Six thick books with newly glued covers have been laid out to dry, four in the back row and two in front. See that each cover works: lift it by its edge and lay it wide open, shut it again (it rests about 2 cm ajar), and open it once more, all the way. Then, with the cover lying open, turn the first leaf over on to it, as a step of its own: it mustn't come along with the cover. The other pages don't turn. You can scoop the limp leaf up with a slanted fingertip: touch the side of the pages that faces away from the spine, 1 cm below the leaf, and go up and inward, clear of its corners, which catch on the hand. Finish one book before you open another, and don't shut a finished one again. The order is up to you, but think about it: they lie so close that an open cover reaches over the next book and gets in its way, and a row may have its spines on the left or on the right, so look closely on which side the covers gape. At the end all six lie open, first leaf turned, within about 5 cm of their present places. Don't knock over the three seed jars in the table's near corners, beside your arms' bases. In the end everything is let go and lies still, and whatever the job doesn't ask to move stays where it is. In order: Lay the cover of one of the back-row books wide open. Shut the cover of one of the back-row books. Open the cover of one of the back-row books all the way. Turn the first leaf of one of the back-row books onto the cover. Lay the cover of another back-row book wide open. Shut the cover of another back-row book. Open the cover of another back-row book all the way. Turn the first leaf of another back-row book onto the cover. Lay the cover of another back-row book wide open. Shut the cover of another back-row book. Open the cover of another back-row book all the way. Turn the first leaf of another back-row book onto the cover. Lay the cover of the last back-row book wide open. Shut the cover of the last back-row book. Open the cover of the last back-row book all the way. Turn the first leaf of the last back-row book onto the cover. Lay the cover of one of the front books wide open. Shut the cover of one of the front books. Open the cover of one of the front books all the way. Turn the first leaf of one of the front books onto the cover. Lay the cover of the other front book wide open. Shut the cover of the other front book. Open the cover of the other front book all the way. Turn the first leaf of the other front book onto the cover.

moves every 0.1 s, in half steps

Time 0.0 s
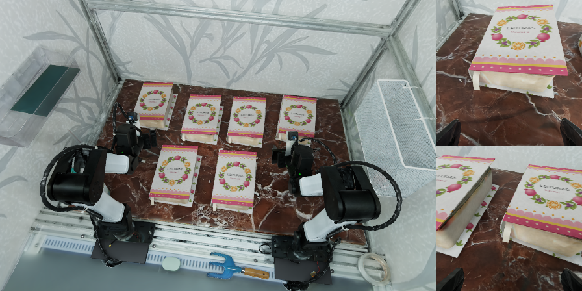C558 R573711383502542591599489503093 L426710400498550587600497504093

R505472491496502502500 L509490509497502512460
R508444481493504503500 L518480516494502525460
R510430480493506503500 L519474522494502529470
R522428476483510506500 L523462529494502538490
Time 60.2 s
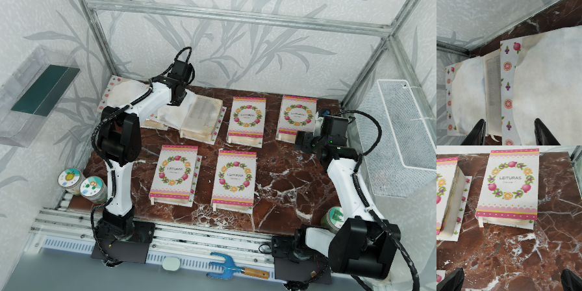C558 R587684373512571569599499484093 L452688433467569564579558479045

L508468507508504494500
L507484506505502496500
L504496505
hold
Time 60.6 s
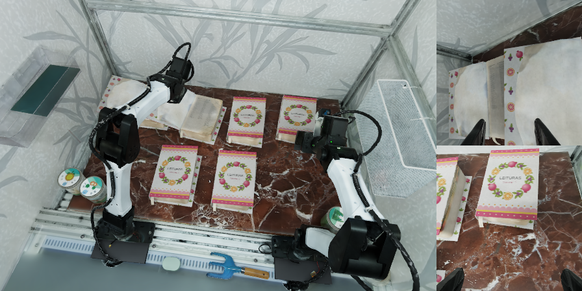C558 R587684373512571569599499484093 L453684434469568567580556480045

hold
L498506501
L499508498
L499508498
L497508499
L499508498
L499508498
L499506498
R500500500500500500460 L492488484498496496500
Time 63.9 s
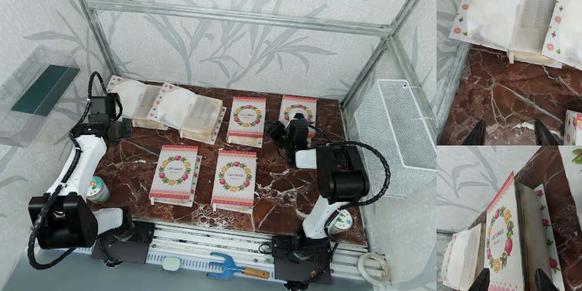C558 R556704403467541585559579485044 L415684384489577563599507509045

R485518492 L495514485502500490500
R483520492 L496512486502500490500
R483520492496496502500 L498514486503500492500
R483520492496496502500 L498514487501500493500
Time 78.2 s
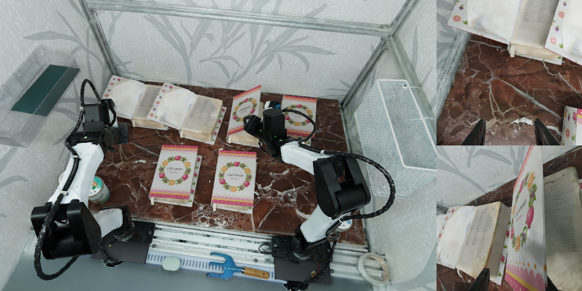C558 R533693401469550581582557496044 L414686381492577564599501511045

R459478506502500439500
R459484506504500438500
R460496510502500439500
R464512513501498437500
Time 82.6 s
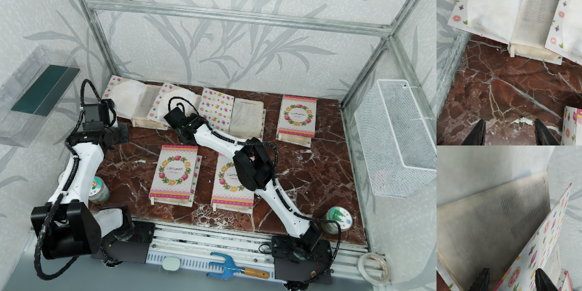C558 R485710409520561576539424551044 L414686381492577564599501511045

R504436438498504510500
R516402450499508521500
R532380478503514534500
R546382489501518539500
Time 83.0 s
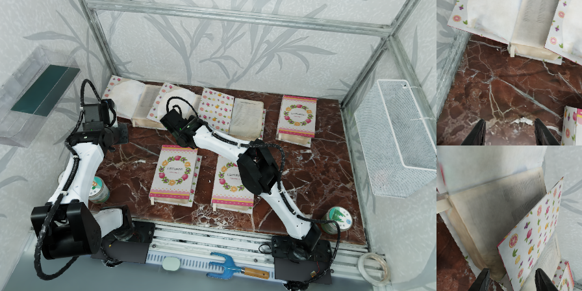C558 R485701401518563576546427550044 L414686381492577564599501511045

R563412492496522544500
R569442492494524547500
R576468493493524550500
R573474496494524554500
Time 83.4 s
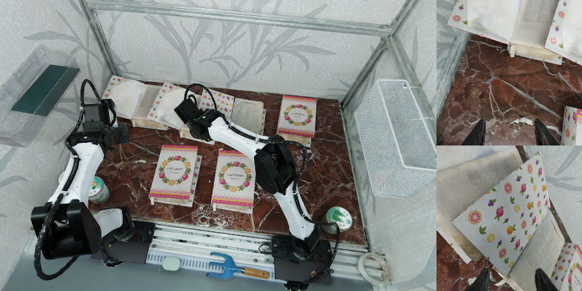C558 R498695401517568571565438544044 L414686381492577564599501511045

R569470505499522558500
R563464512502522561500
R559462517504522560500
R555464518504520560500
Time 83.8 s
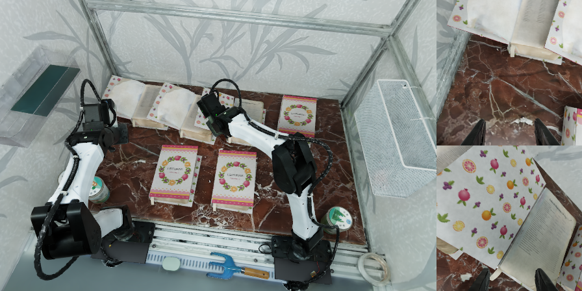C558 R511696402511573567583456535044 L414686381492577564599501511045

R553472519505518557500
R555476518504518556500
R554476521506518555500
R552476522506516555500
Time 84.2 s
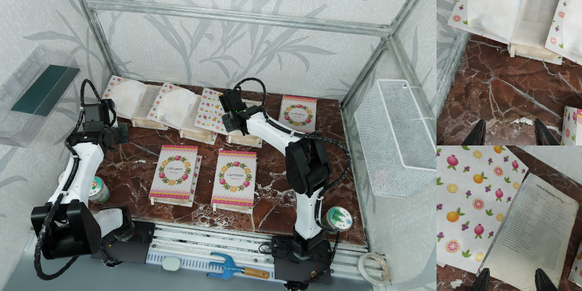C558 R524698406504576564594475523044 L414686381492577564599501511045

R551476524508516554500
R550478525508516554500
R548480526510516553500
R547480524510516553500
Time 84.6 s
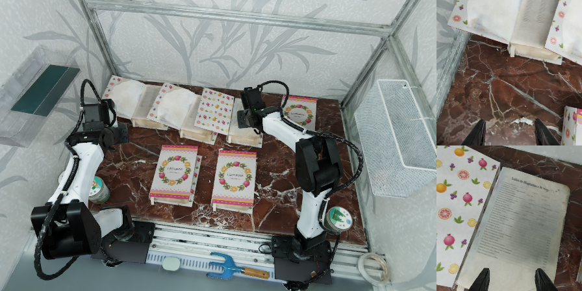C558 R535701409497578563599496509044 L414686381492577564599501511045

R548480526510516555500
R549476528511516557500
R547476529511518557500
R542476529511518557500
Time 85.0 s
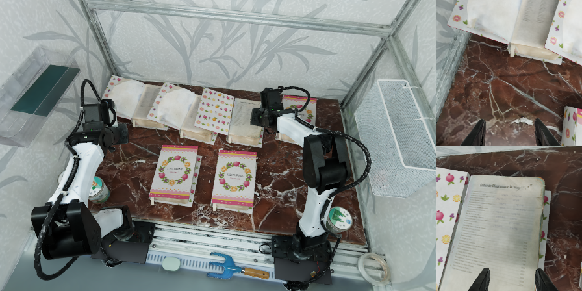C558 R547704413489576564598519494044 L414686381492577564599501511045

R535480528509518557500
R532490525509518557500
R526502523507518557500
R520516519505518557500
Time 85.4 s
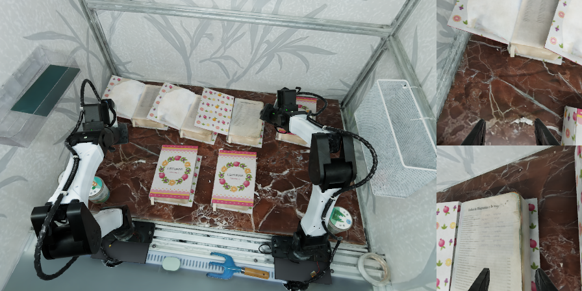C558 R555704418480571568589543481044 L414686381492577564599501511045

R504530514504510542500
R490534507505502529500
R482528504508496516500
R484520503509494509500
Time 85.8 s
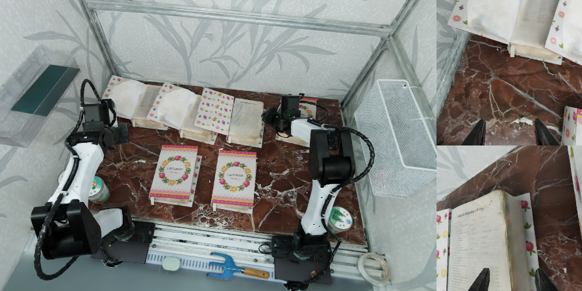C558 R557712419476569568581553475044 L414686381492577564599501511045

R486508502510494506500
R482502500507492506500
R479500497506492504500
R472502493504490505500
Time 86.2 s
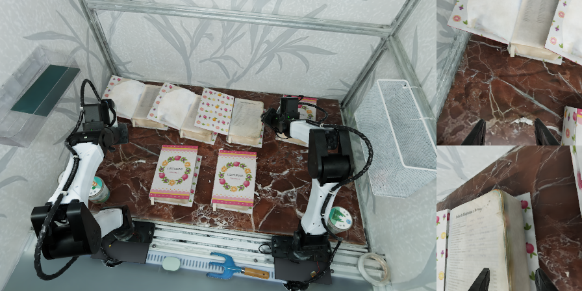C558 R556713419475568569581554476044 L414686381492577564599501511045

R469504490504490503500
R470508488502488504500
R475508490502490504500
R482506491502492504500
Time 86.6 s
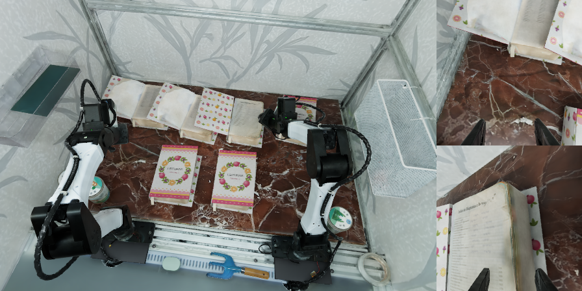C558 R554714419474569568581554477044 L414686381492577564599501511045

R485502492504492503500
R486500493504492503500
R486500493504492503500
R486500493504492503500
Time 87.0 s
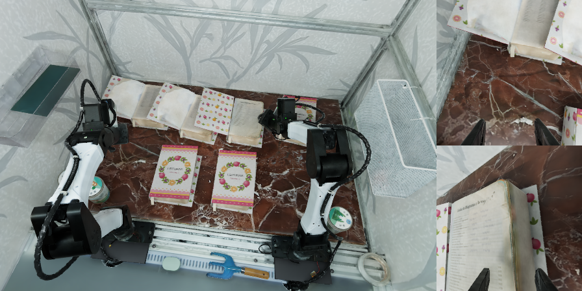C558 R553714418473569568581554477044 L414686381492577564599501511045

R488498494504494503500
R492496497504494503500
R496492502
R497490504
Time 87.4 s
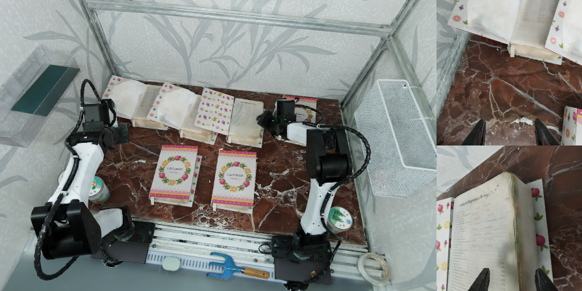C558 R552715417470568567580556479044 L414686381492577564599501511045

R501494502
R503494501
R503494501
R503496501
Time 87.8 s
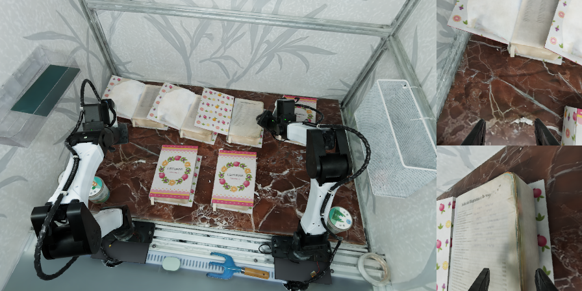C558 R551714418470567568581556480044 L414686381492577564599501511045

R503496501
R503496501
R502496499
R500496500
R500496500
R500496500
R503496501
R486496498502498499500
R469496495502494499500
R471474494
R478450495500498500500
R486434498
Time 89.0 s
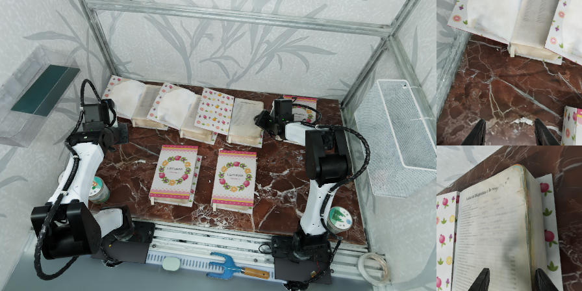C558 R549713416469568566581555481044 L414686381492577564599501511045

R482422504
R467422509
R455430508
R440438508496500502500
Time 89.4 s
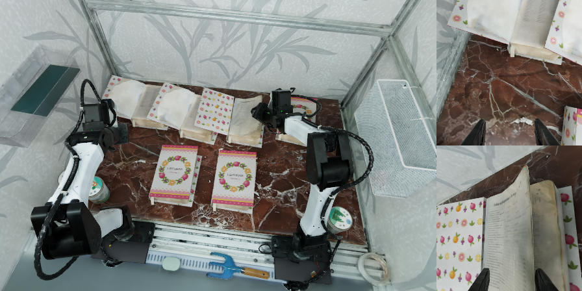C558 R543702418467566567582556485044 L414686381492577564599501511045

R434438509
R429440514497502504500
R429452514
R445474510495504503500
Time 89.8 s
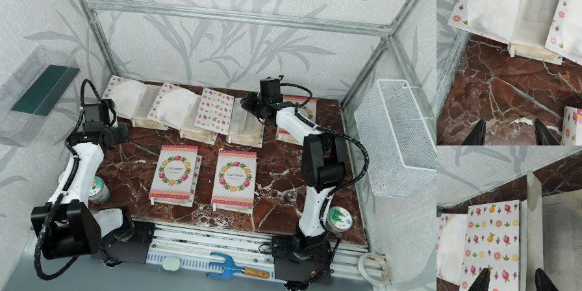C558 R530689420464563569581558489044 L414686381492577564599501511045

R443494511491506500500
R438514514488506499500
R441522515488506499500
R433524514489504501500
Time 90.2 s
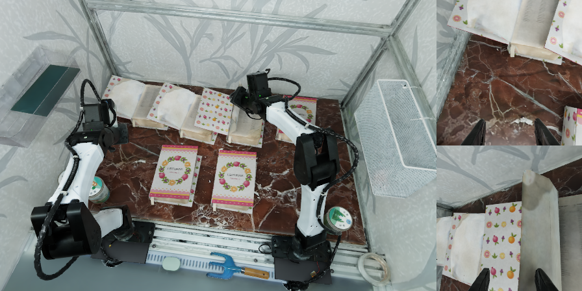C558 R519685422463563568580558490044 L414686381492577564599501511045

R436522515491506500500
R441520519493506499500
R459524512493506499500
R472520511493506499500
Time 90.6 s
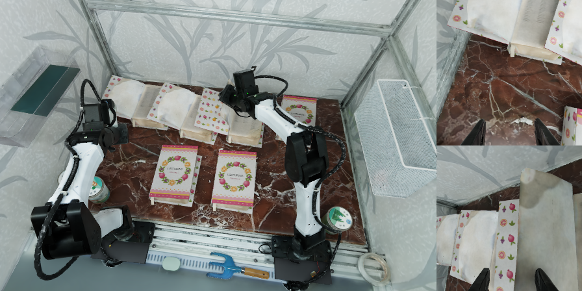C558 R509685424462563567580559490044 L414686381492577564599501511045

R478514510493508499500
R477508513495506498500
R479508512495506498500
R479516508493504499500
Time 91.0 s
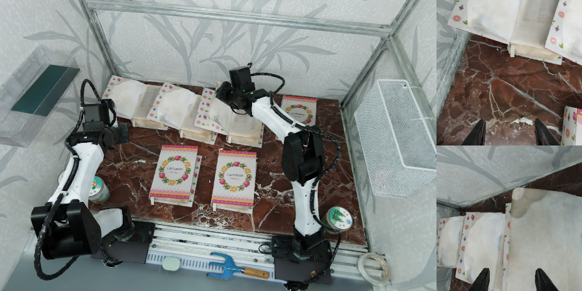C558 R506682425462562568579560490044 L414686381492577564599501511045

R481520507492504497500
R486524507492504497500
R484522508492504497500
R483520506492504497500
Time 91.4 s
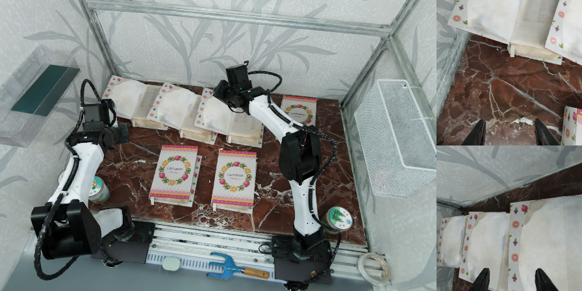C558 R504681426462563568579560490044 L414686381492577564599501511045

R487522506493504499500
R493526503494504496500
R497528504494506496500
R498528505494506496500
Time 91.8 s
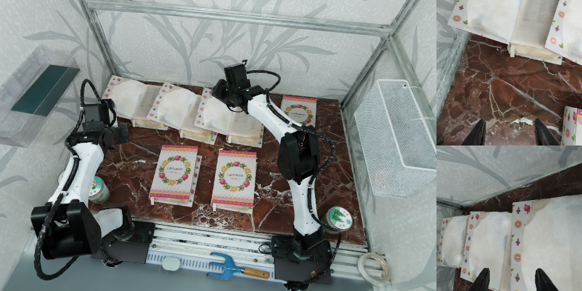C558 R503680426462563568580560489044 L414686381492577564599501511045

R498528505495504498500
R498526505495504498500
R498524505495504498500
R499514503
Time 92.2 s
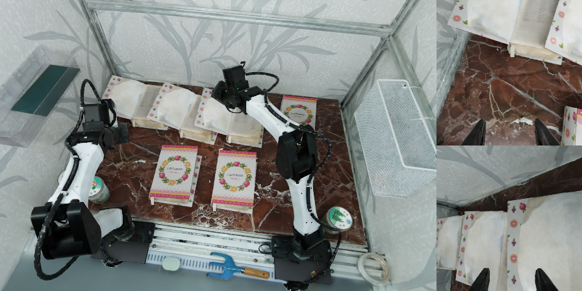C558 R503684426464565567580559487044 L414686381492577564599501511045

hold
R500494500
R500494500
R500494500
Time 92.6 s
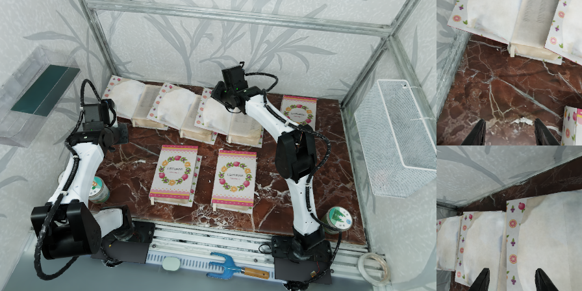C558 R503684426464565567580558486044 L414686381492577564599501511045

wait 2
R519480493504504500500
R540464486507510501500
R559468474510518502500
R570460469513522505500
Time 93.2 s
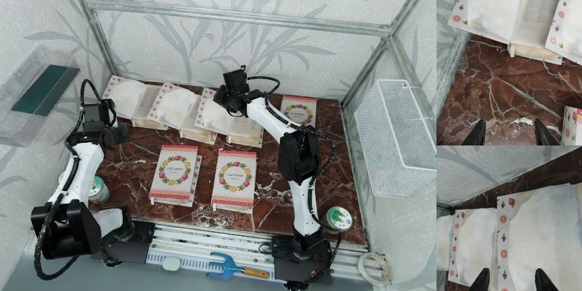C558 R506686422468568566581556482044 L414686381492577564599501511045

R575462471518526505500
R577472477520528506500
R577488475519528507500
R574496474518528505500
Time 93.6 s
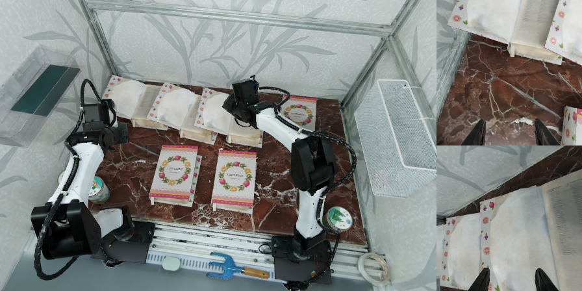C558 R517688415476565572578557474044 L414686381492577564599501511045

R572494475519528507500
R572488475519530507500
R573486472519530507500
R575486471519530507500
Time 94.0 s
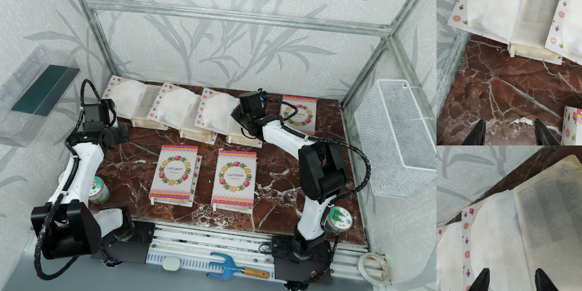C558 R526693409486563576574558466044 L414686381492577564599501511045

R576492469518528505500
R575496467518528505500
R575498467516528506500
R572498466516528506500
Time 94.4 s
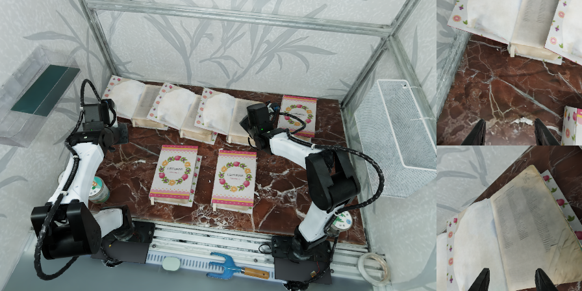C558 R537697402495561579570559459044 L414686381492577564599501511045

R575498467516526506500
R574500465515526504500
R576502464515526504500
R576502464515526504500
